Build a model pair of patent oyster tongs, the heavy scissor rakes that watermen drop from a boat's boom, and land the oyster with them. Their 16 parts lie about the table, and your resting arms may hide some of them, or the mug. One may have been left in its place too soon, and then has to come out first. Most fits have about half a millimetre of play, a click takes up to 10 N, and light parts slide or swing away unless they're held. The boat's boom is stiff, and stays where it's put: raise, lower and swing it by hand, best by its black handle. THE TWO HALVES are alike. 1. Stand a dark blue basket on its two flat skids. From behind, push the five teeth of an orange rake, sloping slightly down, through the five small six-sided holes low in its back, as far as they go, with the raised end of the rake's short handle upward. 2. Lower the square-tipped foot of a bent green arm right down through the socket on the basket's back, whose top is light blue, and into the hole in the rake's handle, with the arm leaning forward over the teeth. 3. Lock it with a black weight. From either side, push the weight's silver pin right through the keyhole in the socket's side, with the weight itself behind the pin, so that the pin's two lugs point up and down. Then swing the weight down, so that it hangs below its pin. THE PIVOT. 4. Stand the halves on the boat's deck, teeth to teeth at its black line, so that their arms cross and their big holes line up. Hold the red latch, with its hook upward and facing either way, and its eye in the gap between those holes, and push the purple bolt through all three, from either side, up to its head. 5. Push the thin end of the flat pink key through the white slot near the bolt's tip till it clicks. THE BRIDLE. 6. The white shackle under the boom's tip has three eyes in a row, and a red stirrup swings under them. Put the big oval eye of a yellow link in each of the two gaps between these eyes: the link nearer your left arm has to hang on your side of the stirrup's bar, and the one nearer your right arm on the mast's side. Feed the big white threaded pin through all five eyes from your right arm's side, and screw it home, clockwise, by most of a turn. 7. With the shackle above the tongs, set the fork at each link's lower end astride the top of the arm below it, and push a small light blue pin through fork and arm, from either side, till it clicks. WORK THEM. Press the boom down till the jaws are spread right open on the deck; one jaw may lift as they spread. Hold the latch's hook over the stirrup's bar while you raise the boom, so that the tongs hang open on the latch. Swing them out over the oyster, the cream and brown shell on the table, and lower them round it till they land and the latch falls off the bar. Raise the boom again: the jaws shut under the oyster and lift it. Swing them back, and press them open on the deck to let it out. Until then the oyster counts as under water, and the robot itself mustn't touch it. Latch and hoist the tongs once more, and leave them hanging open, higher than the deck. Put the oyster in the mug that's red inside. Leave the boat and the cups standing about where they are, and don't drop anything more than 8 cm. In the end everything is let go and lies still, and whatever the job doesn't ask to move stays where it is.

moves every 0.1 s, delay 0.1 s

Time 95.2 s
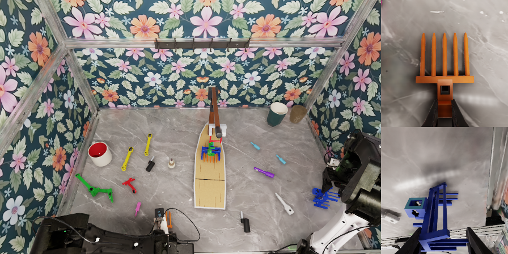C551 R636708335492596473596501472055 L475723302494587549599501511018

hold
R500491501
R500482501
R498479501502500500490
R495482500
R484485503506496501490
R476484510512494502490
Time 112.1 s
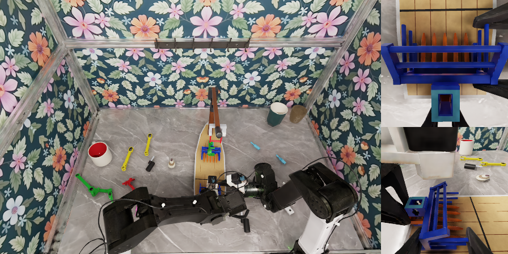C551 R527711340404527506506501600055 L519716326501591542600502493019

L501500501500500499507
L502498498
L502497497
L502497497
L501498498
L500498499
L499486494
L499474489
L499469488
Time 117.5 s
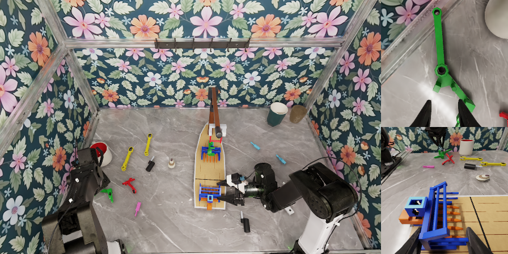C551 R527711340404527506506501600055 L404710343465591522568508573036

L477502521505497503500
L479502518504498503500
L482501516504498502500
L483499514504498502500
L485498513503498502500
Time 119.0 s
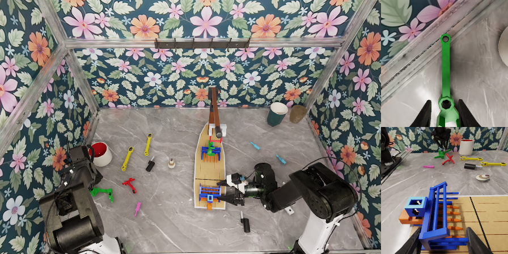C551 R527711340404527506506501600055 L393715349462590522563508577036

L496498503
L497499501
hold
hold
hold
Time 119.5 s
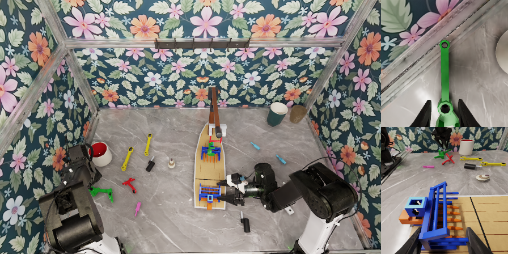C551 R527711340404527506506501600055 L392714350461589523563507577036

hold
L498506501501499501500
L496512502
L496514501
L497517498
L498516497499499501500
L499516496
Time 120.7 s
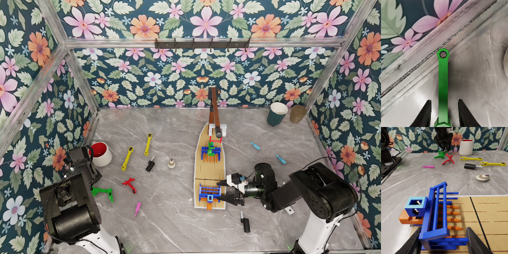C551 R527711340404527506506501600055 L389720353459588525562507578036

L502510493
L503507493
L503507493
L503507492
L503507492
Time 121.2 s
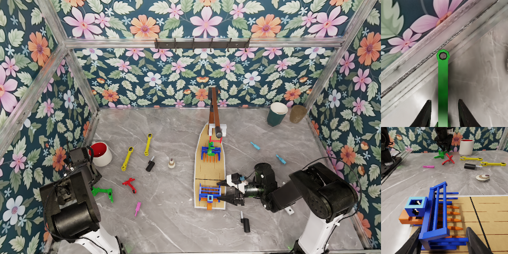C551 R527711340404527506506501600055 L389721354459587525562507578036

L503506493
L502503496
hold
hold
hold
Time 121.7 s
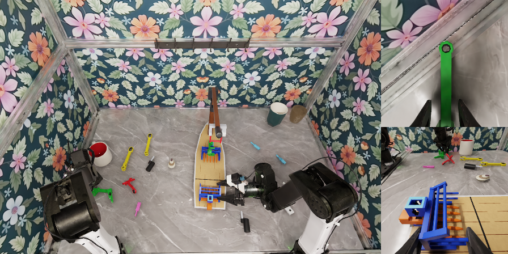C551 R527711340404527506506501600055 L390723352459588523562508578036

hold
L500499500501500500464
L500499500501500500464
L500499501501500500485
L500499501501500500489
L500499501501500500489
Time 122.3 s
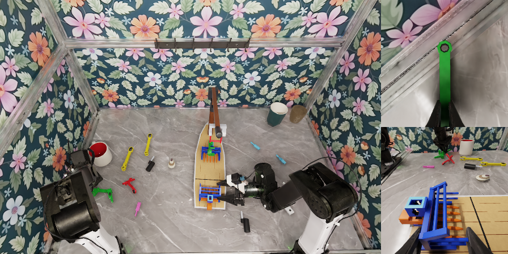C551 R527711340404527506506501600055 L390723352459588524562508578012

L500499500501500500489
hold
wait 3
L501496500
L501492500
L504492499500502500490
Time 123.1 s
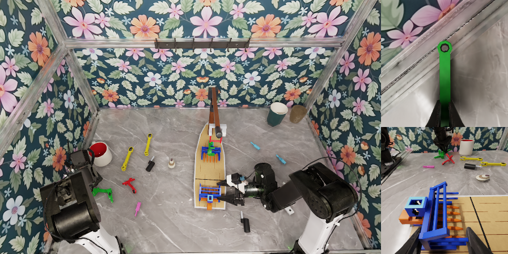C551 R527711340404527506506501600055 L389723352459588524562508578012

L506492499
L513494497500506500490
L518497495499508500490
L518499495499508499490
L518498499500508499490
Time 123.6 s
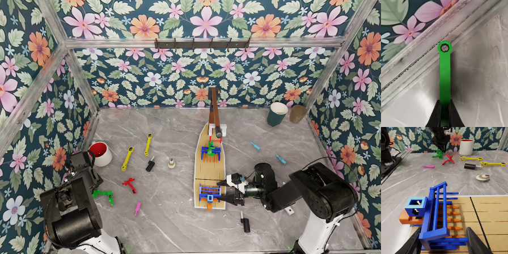C551 R527711340404527506506501600055 L392722349459588525564508577012

L516498500501508499490
L516498501501508499490
L513497502501507500490
L511497505502506500490
L510498505502505500490
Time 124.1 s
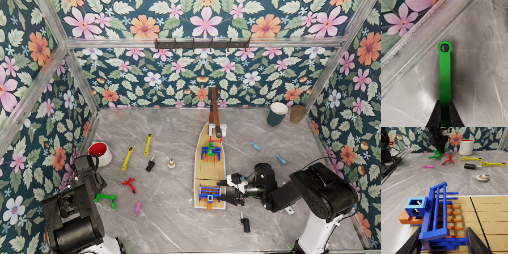C551 R527711340404527506506501600055 L396722346461588526569509572012

L508501506502504500490
L506503507502504500490
L504502508502503500490
L504501507502503499490
L504500507502503499490
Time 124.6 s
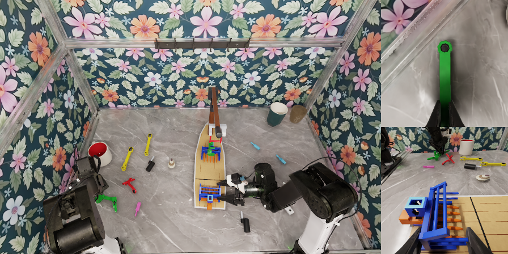C551 R527711340404527506506501600055 L397723346461588527570509571012

L504501506
L504501506
L504500506
L503500505
L502501504
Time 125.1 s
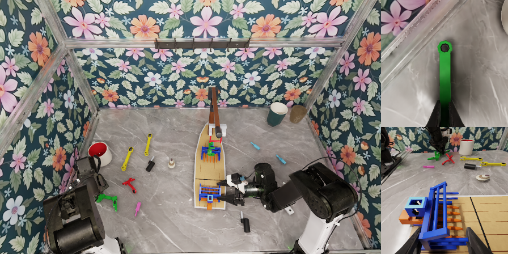C551 R527711340404527506506501600055 L398723347462588529571508570012

L501500503
L500500502
hold
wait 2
L499499501500500500525
L499500501500499500525
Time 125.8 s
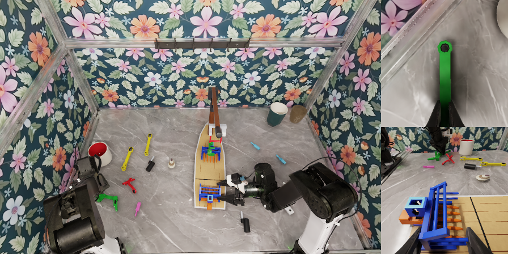C551 R527711340404527506506501600055 L398723347463588530572507569013

L500499501500499500520
hold
L499498501
hold
L499495499494499495500
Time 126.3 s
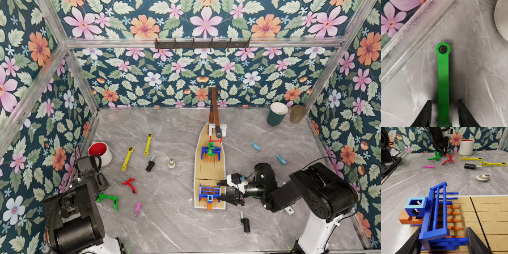C551 R527711340404527506506501600055 L399723348463588530572507569035

L499490499489498490500
L500487499485498485500
L503491492482498482500
L507497482479498480500
L511500479478498480500
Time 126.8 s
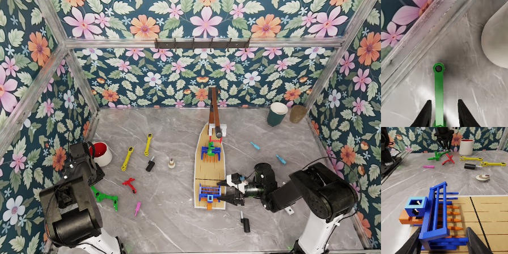C551 R527711340404527506506501600055 L396716354471593522572506569035

L512501479480499482500
L512500480482499484500
L510505480486499487500
L509508482489499490500
L507514484492500493500
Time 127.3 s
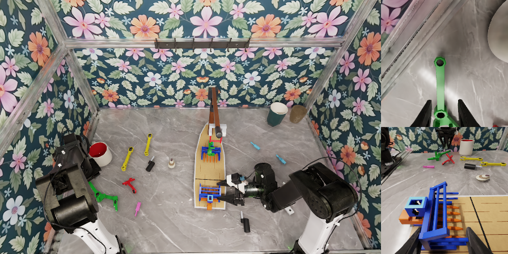C551 R527711340404527506506501600055 L397714352486599506572506570035

L505516488495500495500
L503516491496500496500
L503516491497500497500
L503517490497500497500
L503518489497500497500
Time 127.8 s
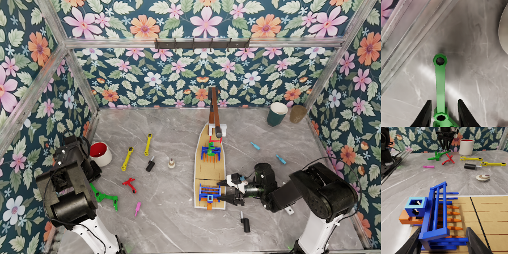C551 R527711340404527506506501600055 L397718351489599503572506569035

L503518490497500497500
L503517491497500497500
L503513490497500497500
L503510490497500497500
L504509490497500497500
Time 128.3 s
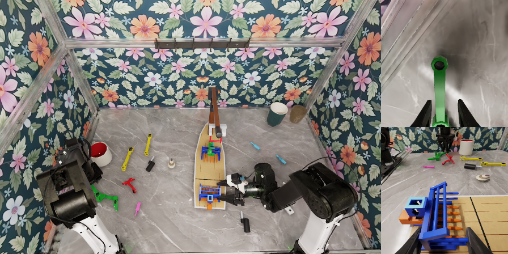C551 R527711340404527506506501600055 L397721351489599503572506569035

L504508489497500497500
L504509489496500497500
L503507491497500497500
L502504494
L502502495
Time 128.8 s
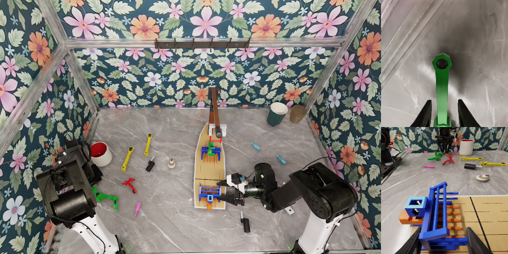C551 R527711340404527506506501600055 L397723350490600501572506570035

L502501497
L502500499
L501499499
hold
hold
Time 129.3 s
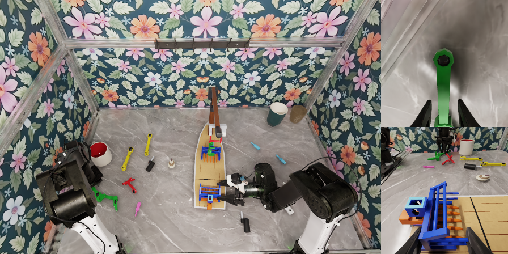C551 R527711340404527506506501600055 L398723349492600500572506569035

hold
L500499501500500501465
L500499501500500501465
L500499501500500501484
L500499501500500501489
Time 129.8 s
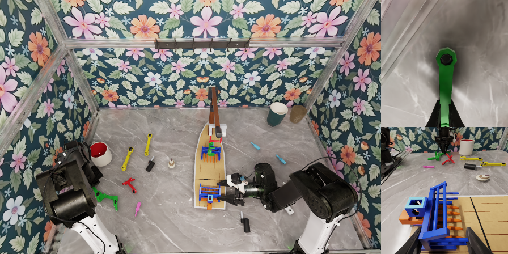C551 R527711340404527506506501600055 L398723348492600500572506569012

L499499500500500501489
L499499500500500501489
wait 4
L499487500
L499476500
L500471501
L499467505503500501490
L503471508506501500490
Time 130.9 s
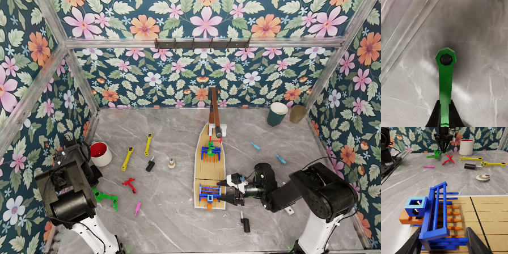C551 R527711340404527506506501600055 L398720347492600498572507569012

L508477509508502499490
L520479515515505497490
L532478522521507495490
L541477525525509493490
L542476530528510492490
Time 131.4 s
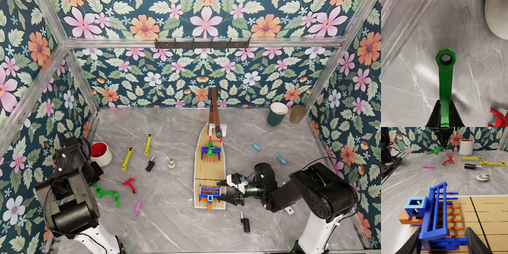C551 R527711340404527506506501600055 L404713349493599509575499567012

L529481527522507494490
L530481527522507493490
L533479528523508492490
L528482523519507492490
L531477524522509492490
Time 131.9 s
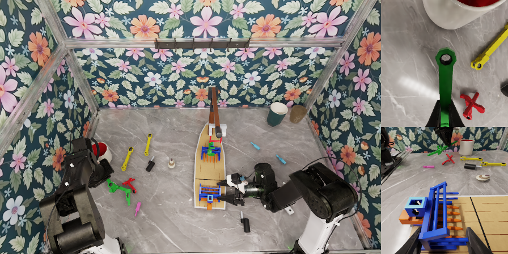C551 R527711340404527506506501600055 L416708354502595530580480556012

L535475526524510491490
L530479521520508492490
L534474522521510491490
L536471524523511490490
L531476520519510491490
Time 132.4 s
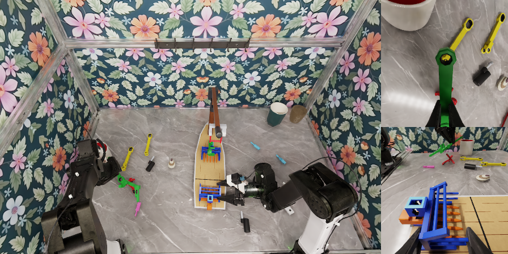C551 R527711340404527506506501600055 L427704359513588547583465544012

L536473519520512490490
L538470520522513489490
L533474516519511491490
L537470516521513490490
L539467517522514489490
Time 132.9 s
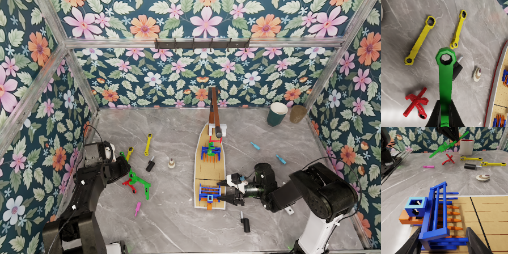C551 R527711340404527506506501600055 L439699362527577558583451527012

L534471514519513491490
L537468513520515490490
L540465512522516489490
L534469510519514490490
L535467508519514490490
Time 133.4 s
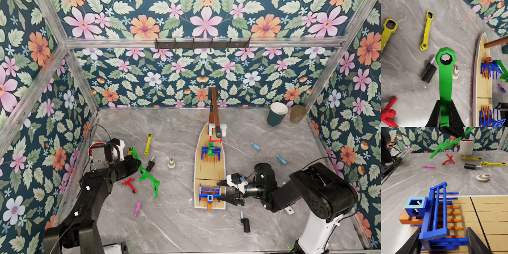C551 R527711340404527506506501600055 L451695364542565564580441507012

L532466508519514491490
L534467505519515491490
L526471505516512492490
L523472505515511493490
L521473504514510494490
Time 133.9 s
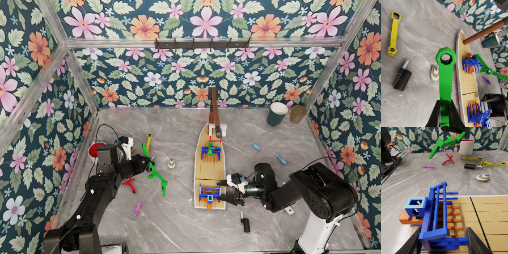C551 R527711340404527506506501600055 L460690364555553565575435490012

L521474502513510494490
L519476502512510494490
L517476502512509495490
L517477501512509495490
L517479501511509495490
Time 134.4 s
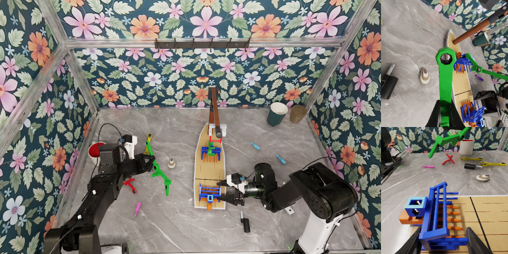C551 R527711340404527506506501600055 L464688365560547564572433482012

L516479500511508495490
L513479501510507496490
L510481501509506496490
L508482502509505497490
L508482502508505497490
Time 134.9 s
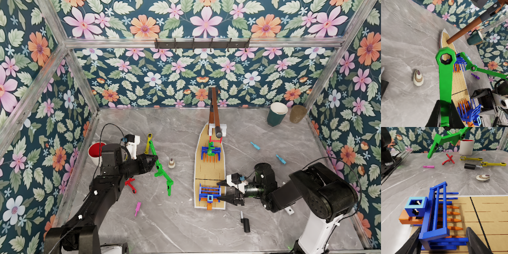C551 R527711340404527506506501600055 L467686364564544563570432476012

L507483501508505497490
L507484501507505497490
L506485501507504498490
L504489501505503499490
L502492501503501499490
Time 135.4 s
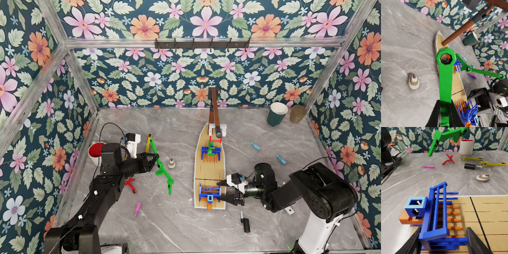C551 R527711340404527506506501600055 L469683365567539563567432471012

L501496501
hold
hold
hold
hold
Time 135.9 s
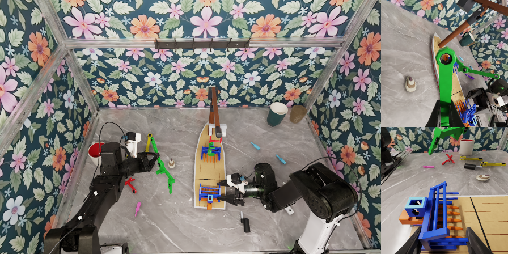C551 R527711340404527506506501600055 L469682365568537563566432469012

L513495497504506498490
L526489494509512495490
L537484490512518493490
L540484488513520492490
L540485487513521492490
L539487486513521492490
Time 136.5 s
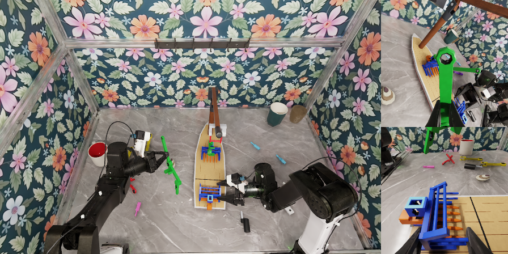C551 R527711340404527506506501600055 L481676362580525554555433450012

L537488484513522492490
L536488483514522492490
L535488482514522492490
L535488480514522493490
L532489479513522494490
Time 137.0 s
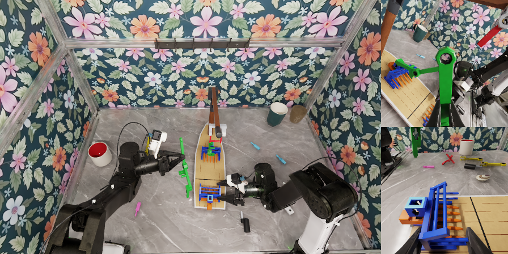C551 R527711340404527506506501600055 L496671356595509531530439427012

L530489480513521494490
L525489483513519495490
L523489486513517495490
L521490490511514496490
L522494493509512497490
